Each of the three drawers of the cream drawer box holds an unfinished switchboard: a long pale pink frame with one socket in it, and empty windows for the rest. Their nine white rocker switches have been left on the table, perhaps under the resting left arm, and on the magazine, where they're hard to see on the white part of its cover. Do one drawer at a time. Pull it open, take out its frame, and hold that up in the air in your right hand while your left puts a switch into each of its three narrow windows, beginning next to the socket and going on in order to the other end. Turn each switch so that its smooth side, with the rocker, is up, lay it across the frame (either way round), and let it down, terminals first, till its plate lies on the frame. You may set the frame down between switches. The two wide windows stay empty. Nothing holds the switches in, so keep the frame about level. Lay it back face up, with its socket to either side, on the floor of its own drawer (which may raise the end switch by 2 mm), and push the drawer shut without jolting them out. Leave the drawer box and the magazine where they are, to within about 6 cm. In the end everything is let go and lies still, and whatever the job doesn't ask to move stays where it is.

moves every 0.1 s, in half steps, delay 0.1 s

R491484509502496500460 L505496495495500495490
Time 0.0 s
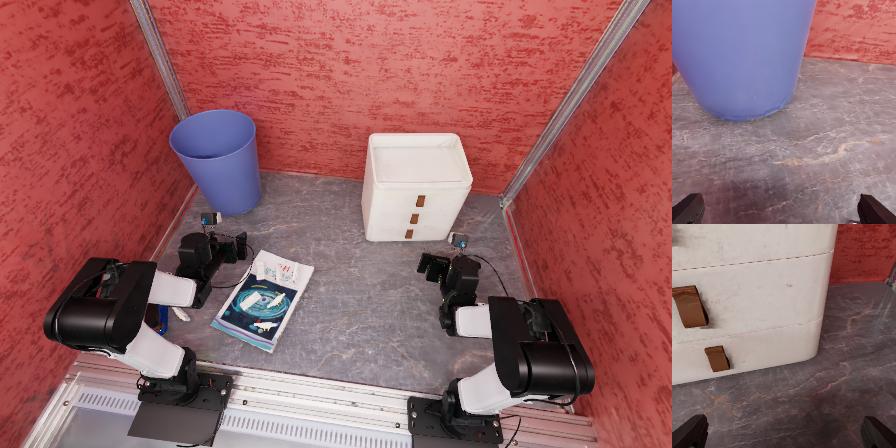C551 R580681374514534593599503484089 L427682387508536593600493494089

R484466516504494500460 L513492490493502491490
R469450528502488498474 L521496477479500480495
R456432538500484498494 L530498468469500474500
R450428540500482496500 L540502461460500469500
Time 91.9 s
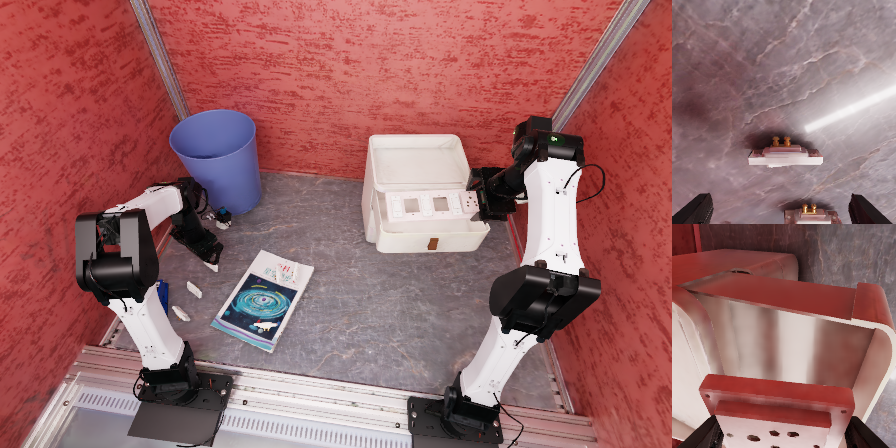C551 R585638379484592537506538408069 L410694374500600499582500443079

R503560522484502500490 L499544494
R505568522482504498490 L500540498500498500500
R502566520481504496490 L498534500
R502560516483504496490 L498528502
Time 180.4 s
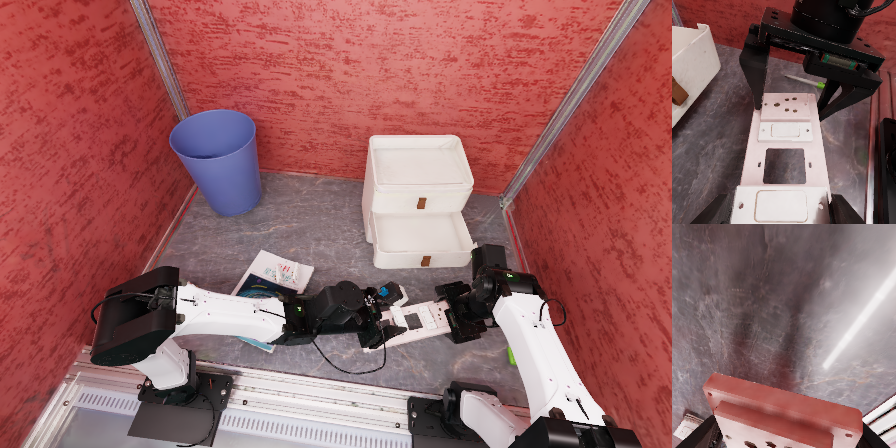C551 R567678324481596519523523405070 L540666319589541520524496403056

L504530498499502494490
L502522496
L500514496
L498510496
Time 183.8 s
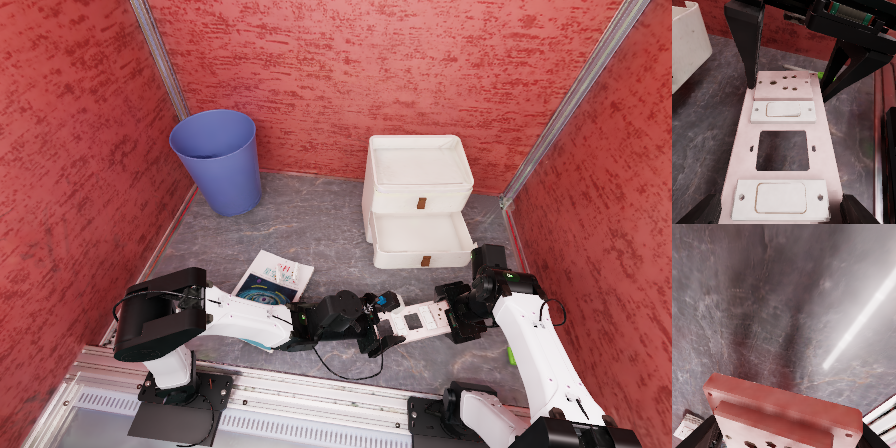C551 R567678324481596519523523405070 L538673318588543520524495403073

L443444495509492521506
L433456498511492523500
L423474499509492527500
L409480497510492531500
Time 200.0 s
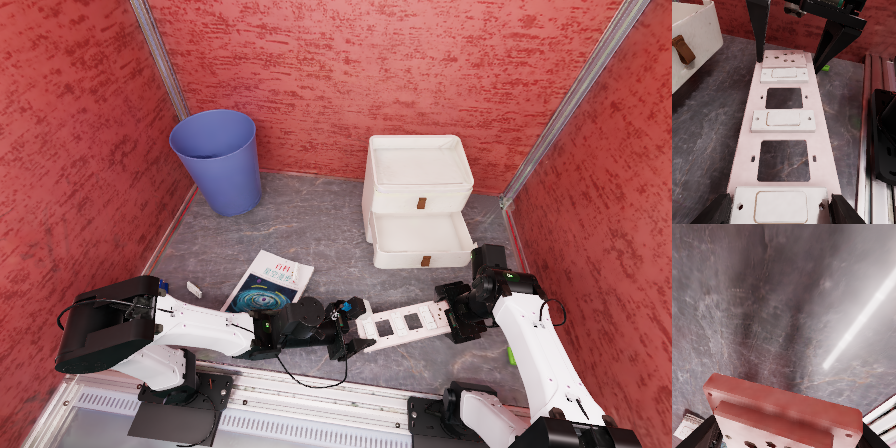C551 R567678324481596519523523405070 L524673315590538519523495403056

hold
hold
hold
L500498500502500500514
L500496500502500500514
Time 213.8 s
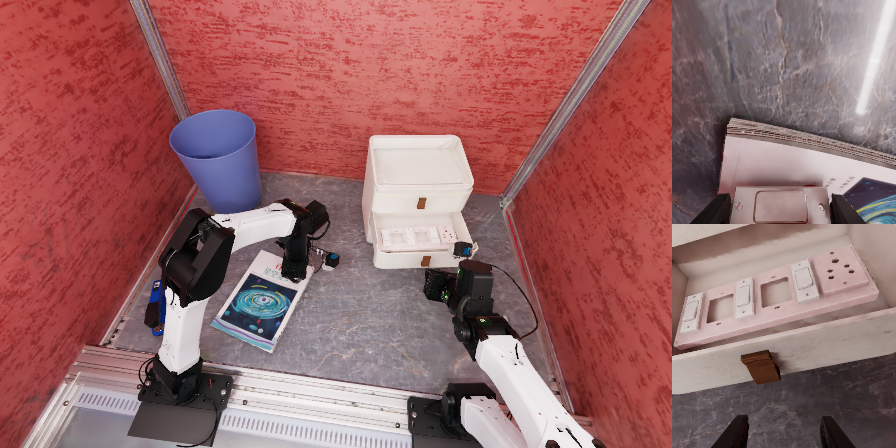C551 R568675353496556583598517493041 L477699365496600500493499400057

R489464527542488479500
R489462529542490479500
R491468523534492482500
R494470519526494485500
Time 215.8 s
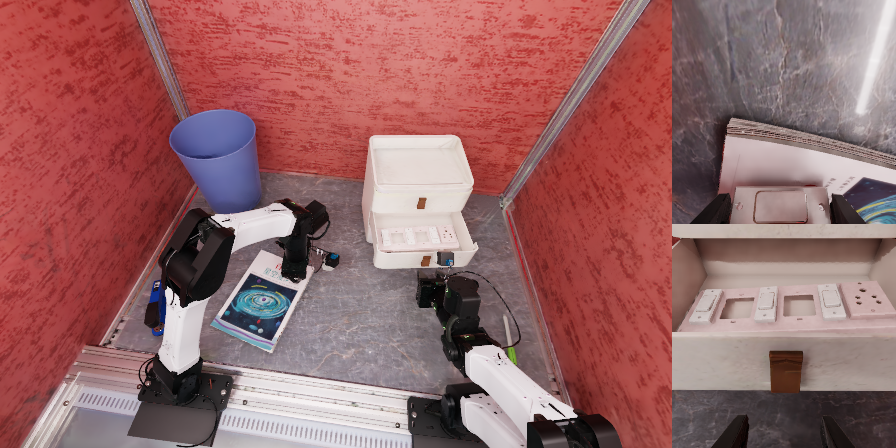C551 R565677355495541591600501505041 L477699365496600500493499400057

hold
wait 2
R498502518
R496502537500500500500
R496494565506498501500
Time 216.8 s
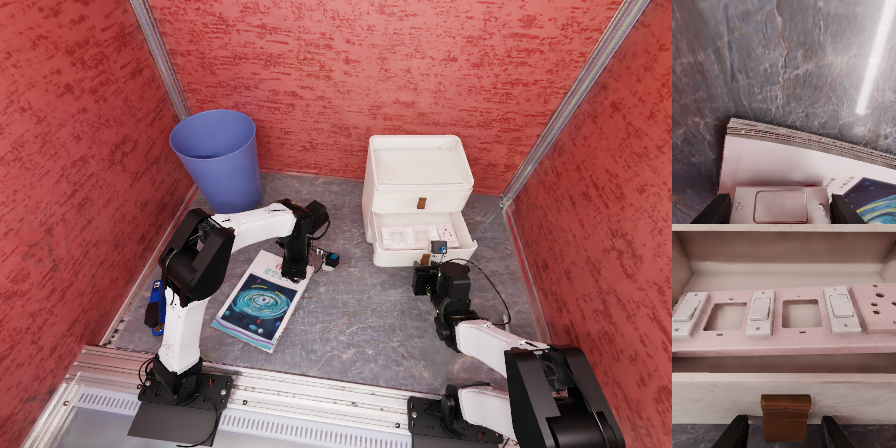C551 R565681366496544590600500504040 L477699365496600500493499400057

R494468599516498502500
R492470604516498502500
R493470595516500502500
R495470589516498502500
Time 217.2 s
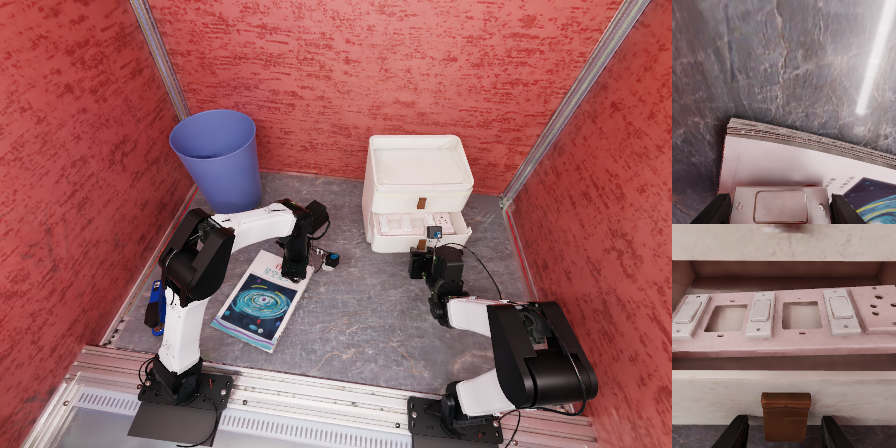C551 R564681380496542591600500504040 L477699365496600500493499400057

R495472577516498502500
R496472569514498502500
R497472557514498500500
R496474553512498501500
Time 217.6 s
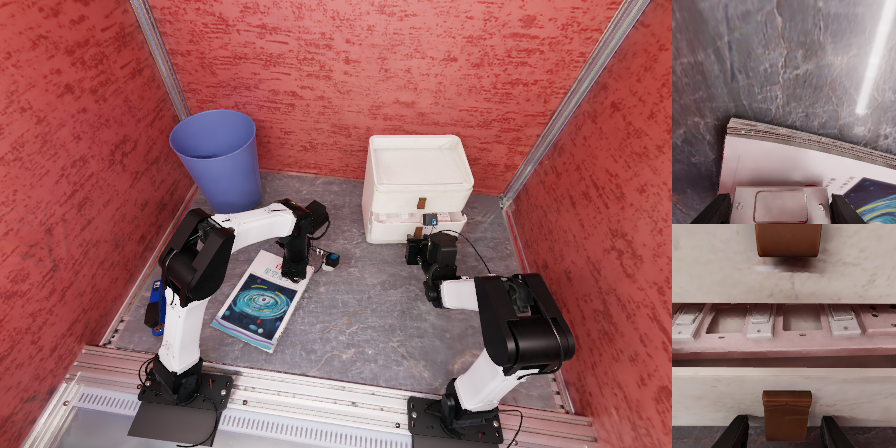C551 R563681389496540592600500505040 L477699365496600500493499400057

R497474545512500501500
R497474541512500503500
R498476536512500503500
R498476534510498503500
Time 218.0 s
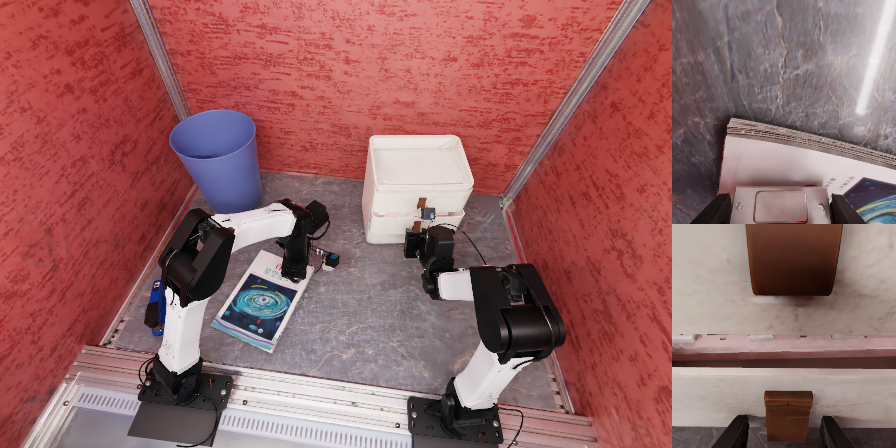C551 R563681394496539592600500505040 L477699365496600500493499400057

R498478532510498501500
R500478530510500501500
R500480530510500501500
R500482530508500501500
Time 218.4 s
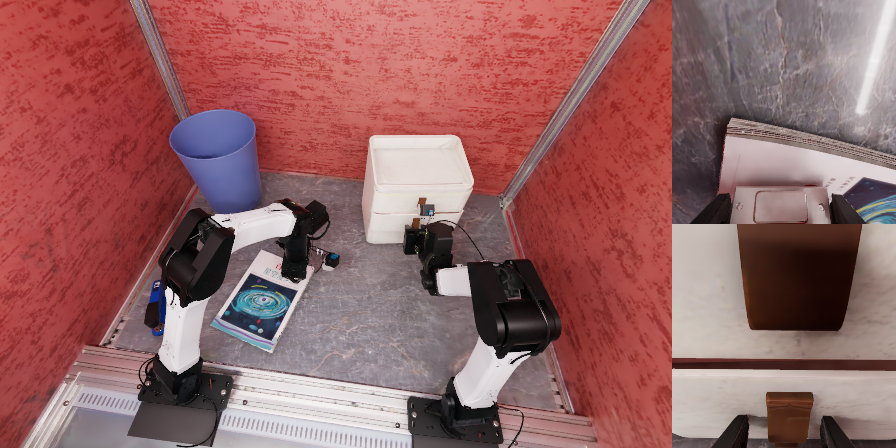C551 R563681396496537593600500505040 L477699365496600500493499400057

R499482526508500501500
R499482522508500501500
R500482516508500501500
R500482516508500501500
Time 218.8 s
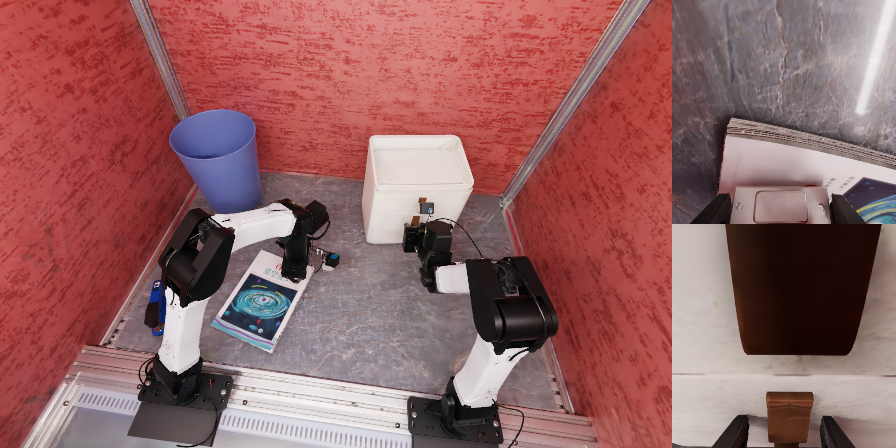C551 R563681398496537593600500505040 L477699365496600500493499400057

R498482516508498501500
R498482516508498501500
R500482498508500501500
R502484480508500501500
R503494457508500501500
R504506437508500501500
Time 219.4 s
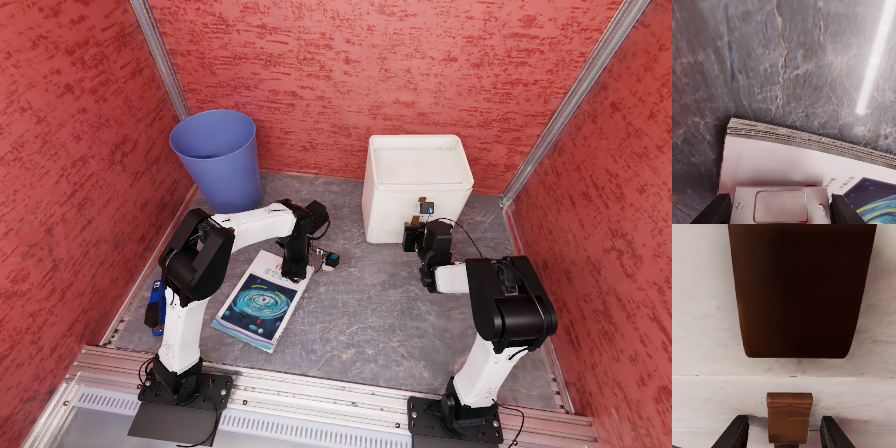C551 R563679397495534594600500505040 L477699365496600500493499400057

R505526439
R503538455
R501542474
R499558478
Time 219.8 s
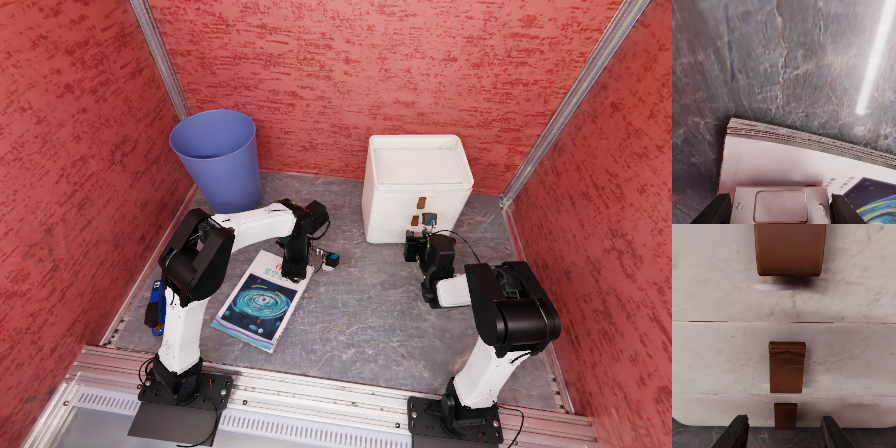C551 R563681392495529596600500505040 L477699365496600500493499400057

R499558478492500501500
R501554476490500499500
R501546478490500501500
R499544478490500499500
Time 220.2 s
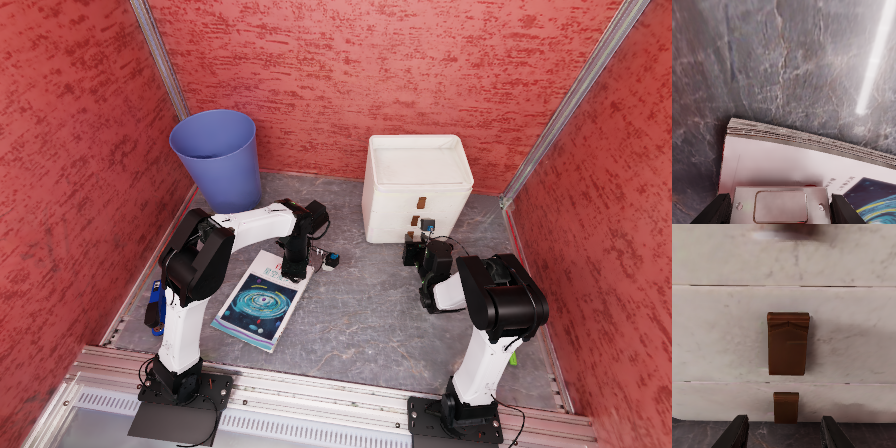C551 R563686392495528596600500505040 L477699365496600500493499400057

R501554476486500500500
R501552476488500499500
R501552476488500499500
R501554474488500499500
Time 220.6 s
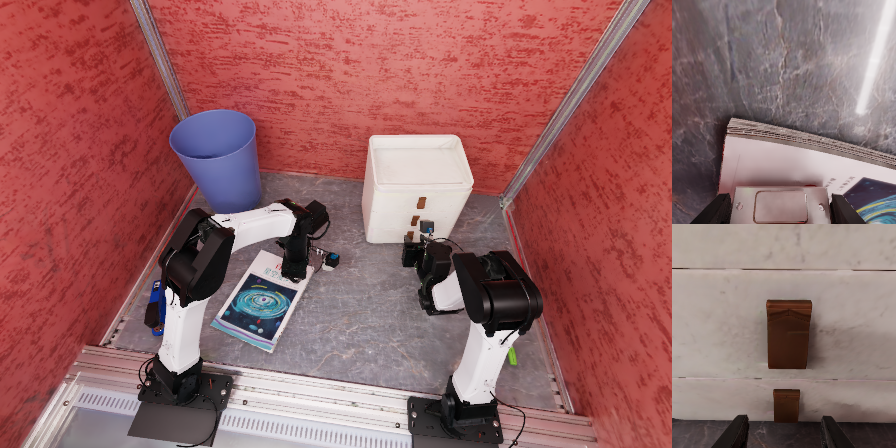C551 R563689392495528596600500505040 L477699365496600500493499400057

R501552474488500499500
R501550476488500499500
R501546476488500499500
R501540476488500499500
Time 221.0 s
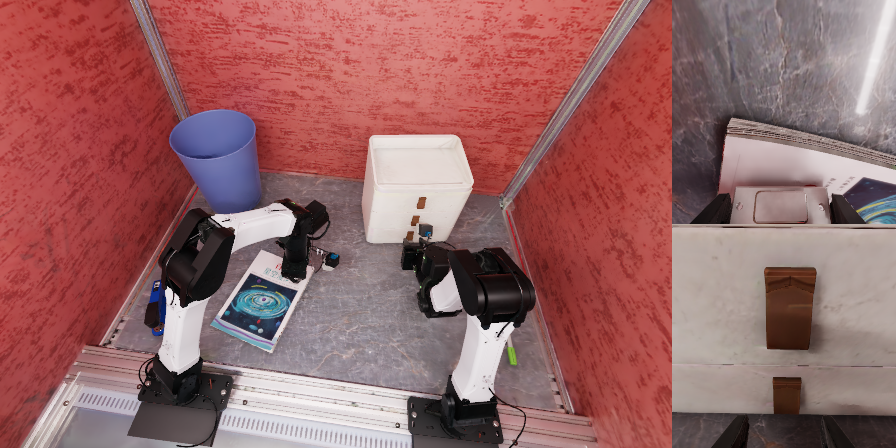C551 R563692391495528596600500505040 L477699365496600500493499400057

R501534476488500499500
R499534476488500499500
R501536476486500500500
R500532480488500499500
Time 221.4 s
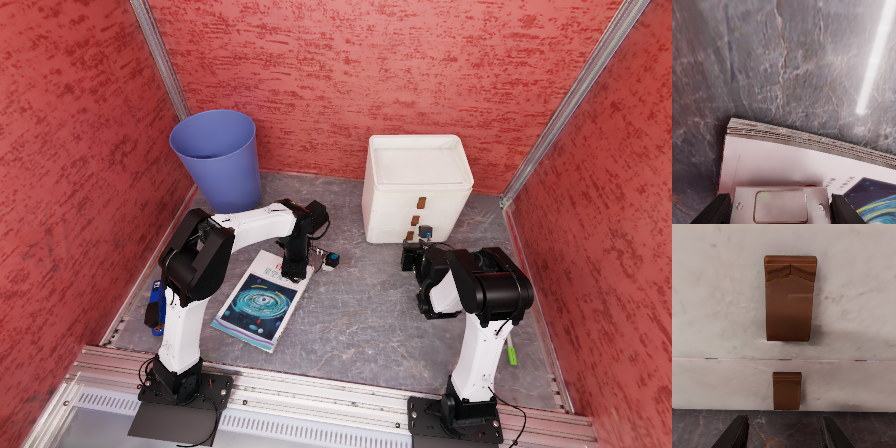C551 R563693390495529595600500505040 L477699365496600500493499400057

R500522486490500501500
R499518492492500501500
R501512494
R500506498
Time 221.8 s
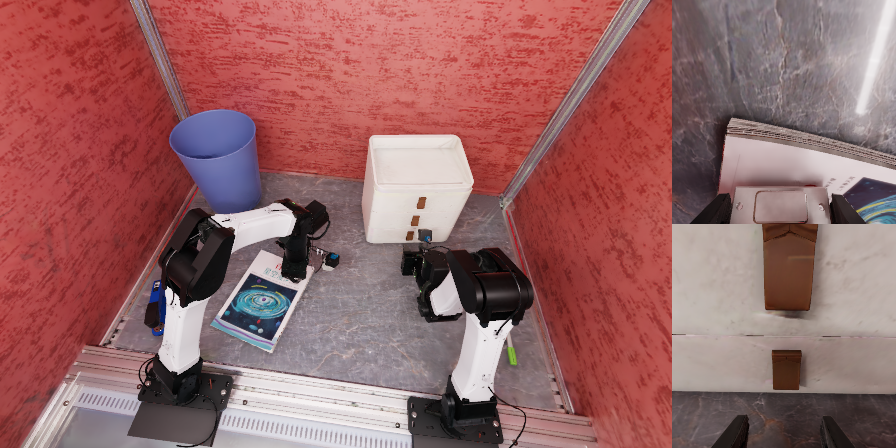C551 R563696388495533594600500505040 L477699365496600500493499400057

hold
hold
hold
hold
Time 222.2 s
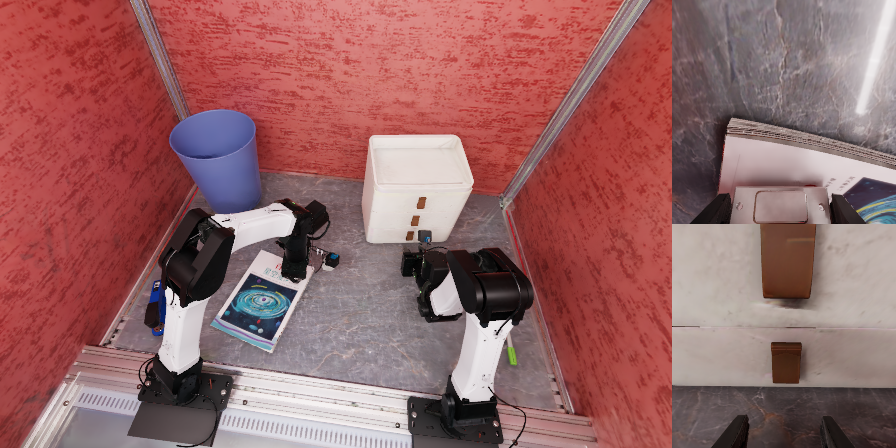C551 R563697388495534594600500505040 L477699365496600500493499400057

hold
hold
R500496500
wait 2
R500496502
R500492514504500500495
R499490526506500499495
R498492534
R498498536
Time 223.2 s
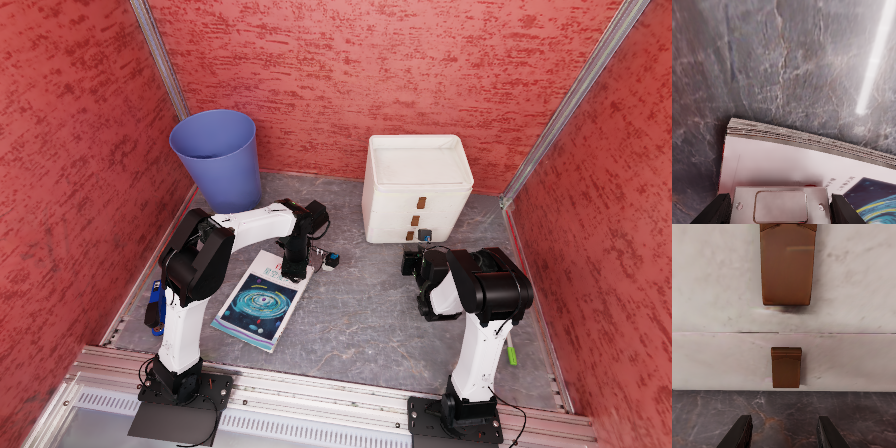C551 R563695390495532595600501505036 L477699365496600500493499400057

R499506528500500500500
R501510522
R500510520496500498500
R502512518
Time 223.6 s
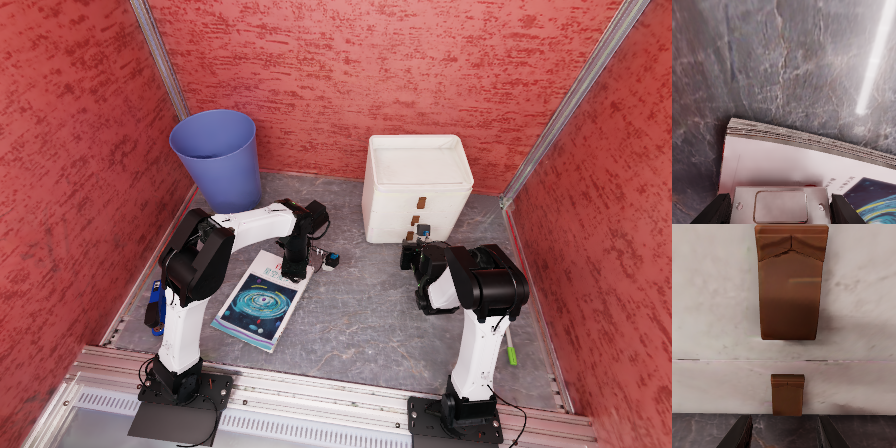C551 R563695394495531595600501505036 L477699365496600500493499400057

R502512518
R502514518
R502514518
R502510520
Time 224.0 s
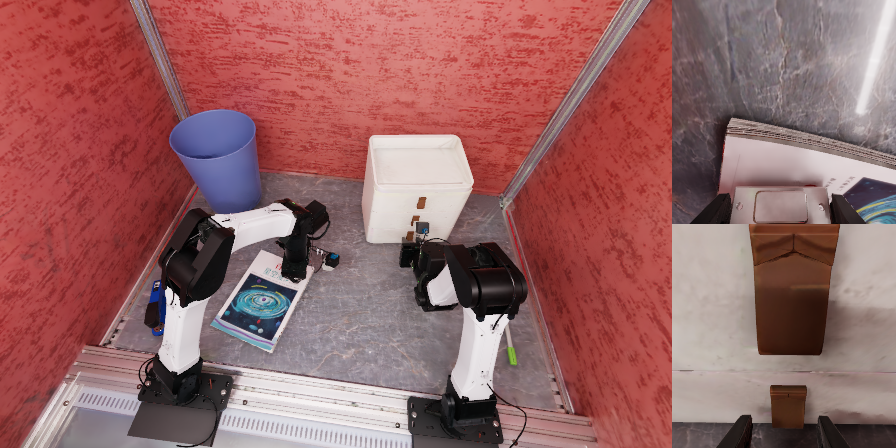C551 R563696396495532595600501505036 L477699365496600500493499400057

R504508516
R503508512
R503508508
R505510505
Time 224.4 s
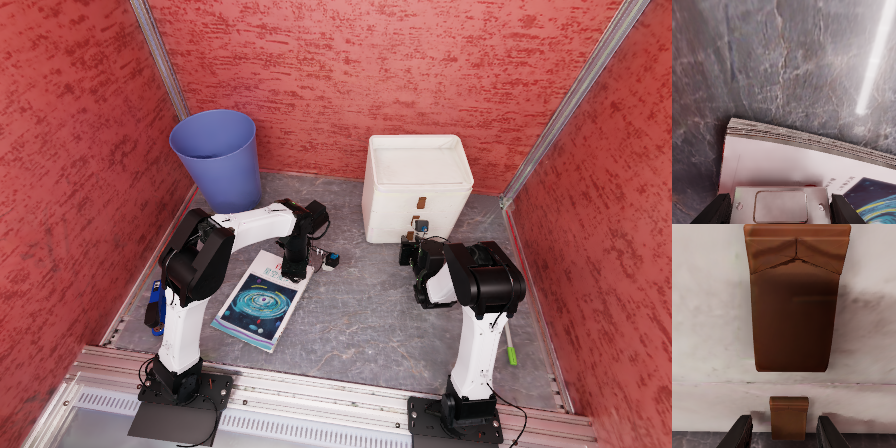C551 R563696397495532595600501505036 L477699365496600500493499400057

R505508505498500498464
R503508506498500498463
R500506504498498500481
R500506504498498500480
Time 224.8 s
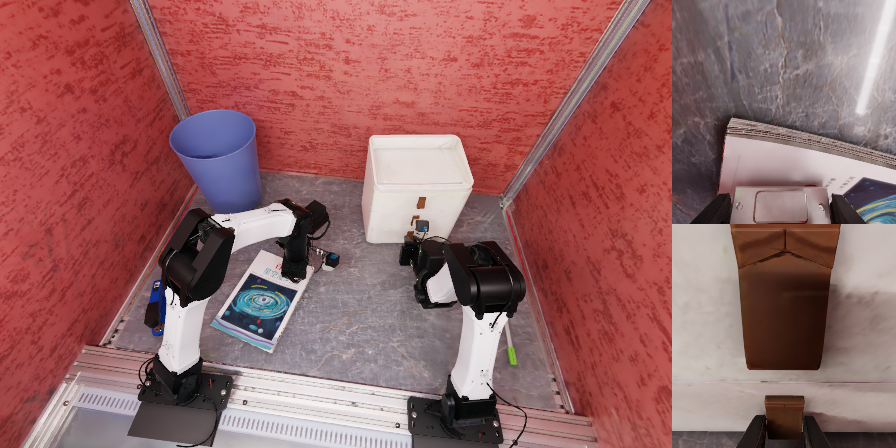C551 R563696397496532594600500505020 L477699365496600500493499400057

R500506504498498500480
R500504486496498498490
R502504469494498499490
R503502439490498499490
R503500411486498500490
R503500423488500499490
R503502425486500500490
R505502421486500498490
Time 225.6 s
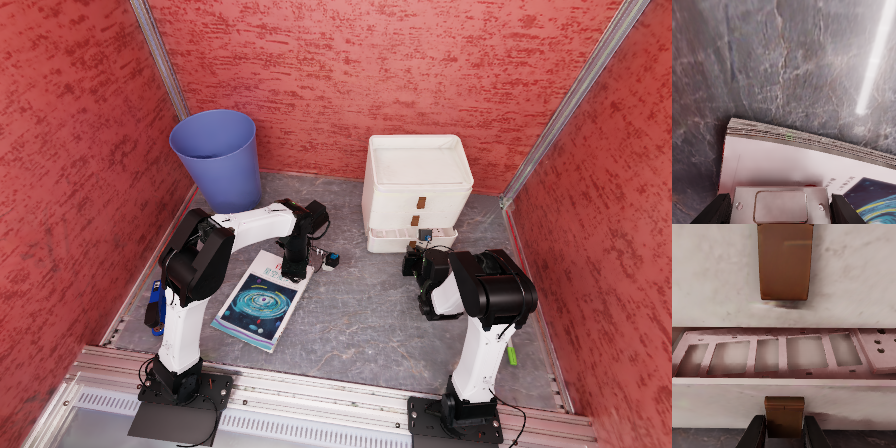C551 R564696386495537593600501505020 L477699365496600500493499400057

R504502431488500499490
R504502433488500499490
R503502437488500499490
R502502433488500499490
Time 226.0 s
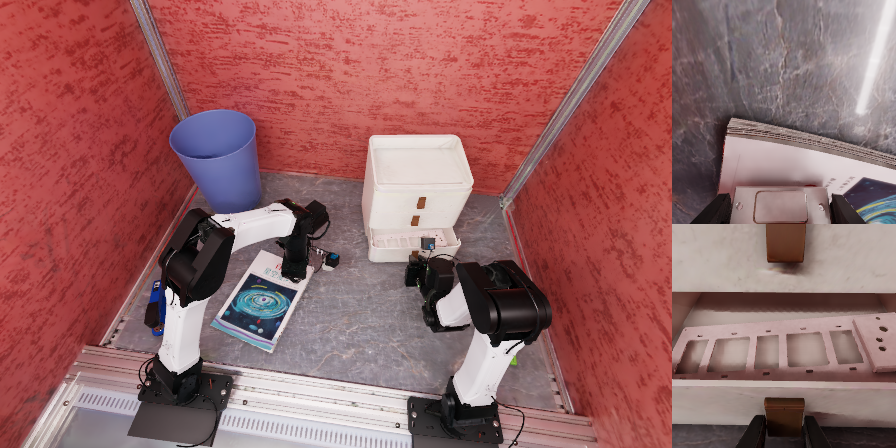C551 R564696377495542591600501506020 L477699365496600500493499400057

R502502435490500499490
R502502447492500499490
R502502453492502499490
R502502466494502499490
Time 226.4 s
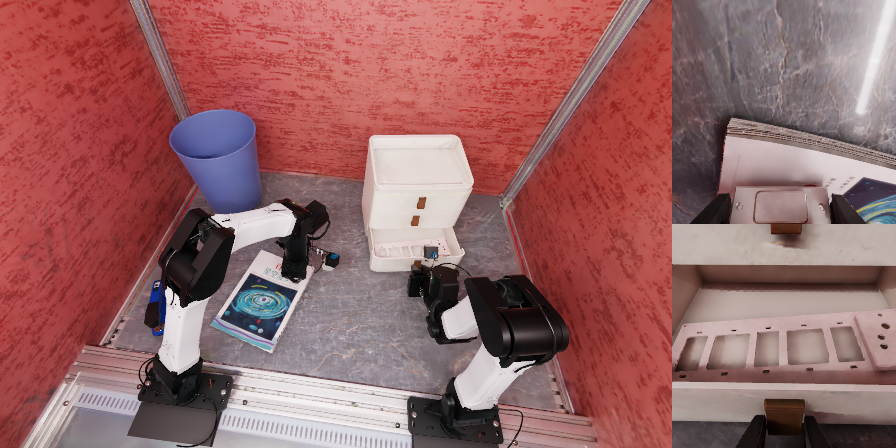C551 R565696369494545589600501506020 L477699365496600500493499400057

R504502467494502499490
R502500469
R504500467
R504502467
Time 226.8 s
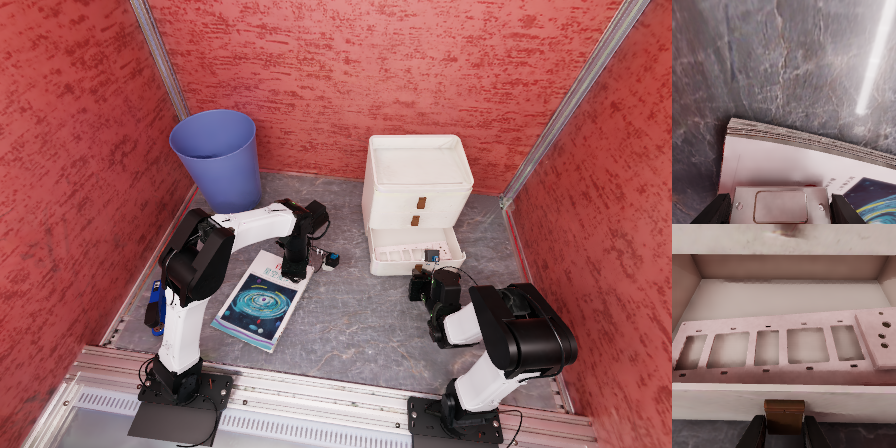C551 R565696366494547588600501506020 L477699365496600500493499400057

R502500468496502498490
R502500468
R503500471
R504500479
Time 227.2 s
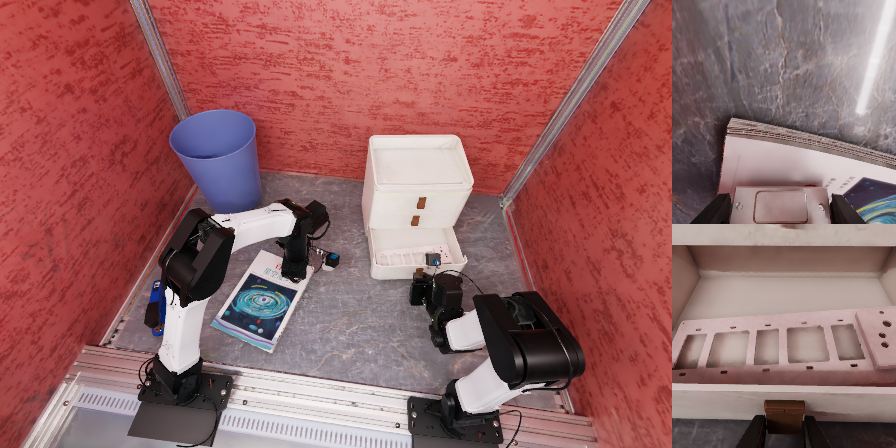C551 R565696363495548587600500506020 L477699365496600500493499400057

R502500486
R503500488
R503500488
R503500488
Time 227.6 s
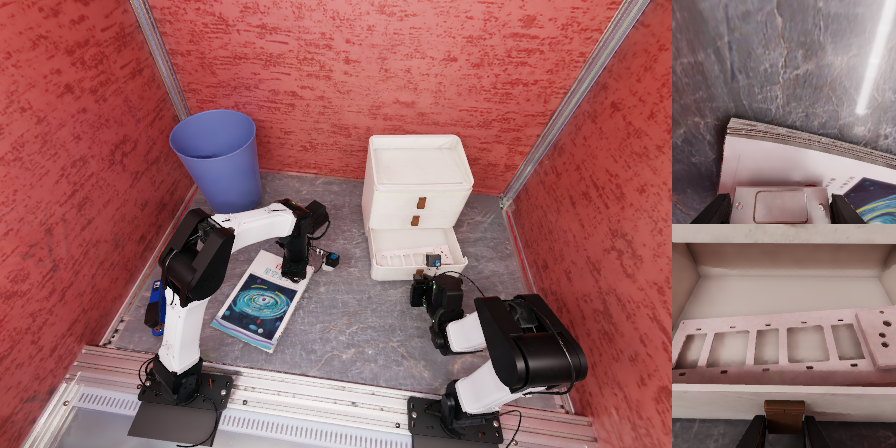C551 R565696363495548587600500506020 L477699365496600500493499400057

R503500490
R501500494
R502500496
R502500496
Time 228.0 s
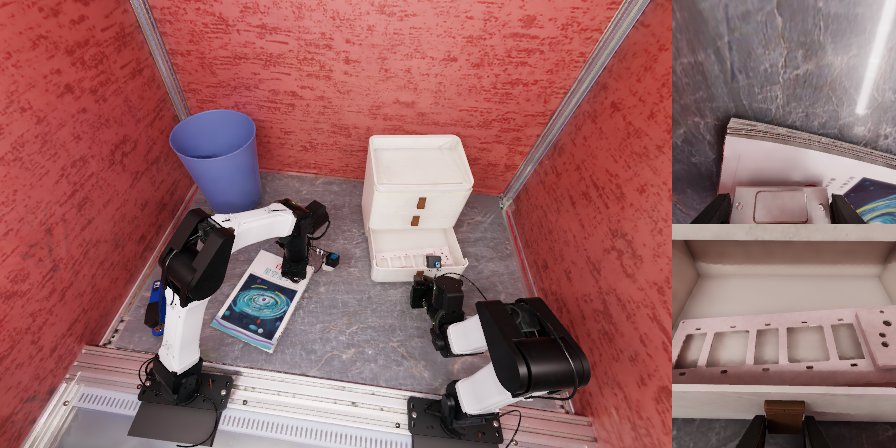C551 R565696362495549587600500506020 L477699365496600500493499400057

hold
hold
hold
hold
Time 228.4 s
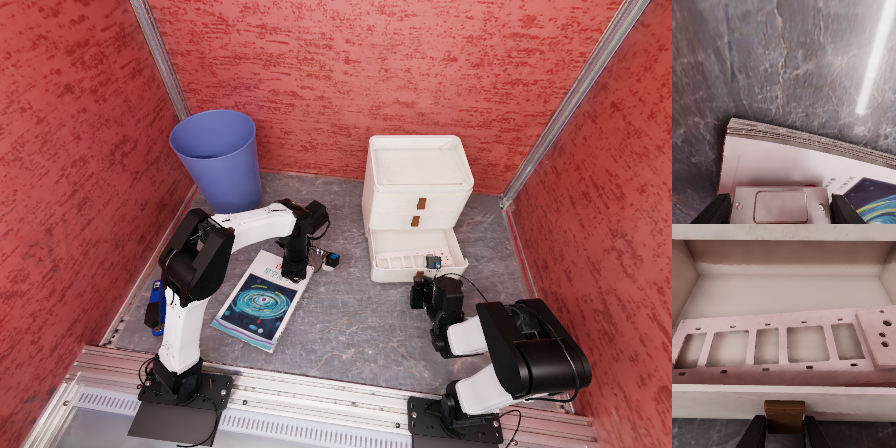C551 R565696361495549587600500506020 L477699365496600500493499400057

R502500500498500500520
R502500500498500500520
R502500500500500500518
R499498506
R497498506
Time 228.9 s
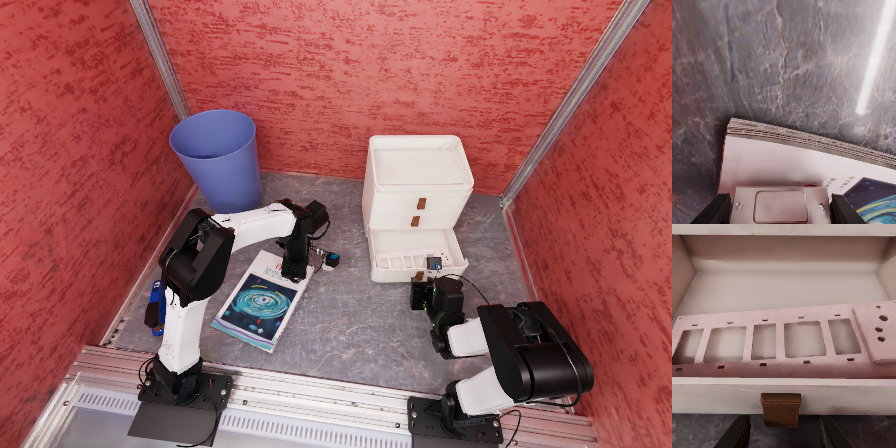C551 R565696360496550587600500505039 L477699365496600500493499400057

R497496506
R497488494501500506500
R498480482501504510500
R500484468492508515500
R502496453478514521500
R504510451465518526500
